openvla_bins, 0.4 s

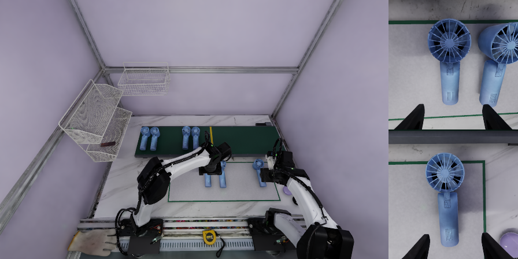R 388 241 844, 3 28 96, 100 -2 -3, 62. L 81 223 839, 5 52 85, 100 -2 -5, 63. Camera 894, 1 -63 -78

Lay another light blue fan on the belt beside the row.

128 128 128 127 127 129 175 128 128 129 129 127 128 177
